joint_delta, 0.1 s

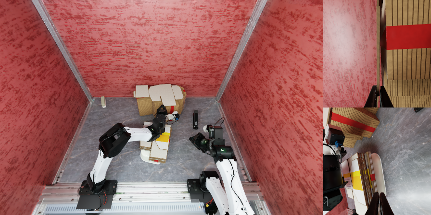R joints 0 39 40 -49 -27 44, 208 -229 176, 59 44 -67, -31 -65 -70, 0. L joints -51 124 77 47 -46 92, 447 -64 192, 100 -9 0, 0 6 -100, 3. Camera -156 -41 891, 65 -2 -76, -2 -100 1

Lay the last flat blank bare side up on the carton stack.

L467356364521499497497
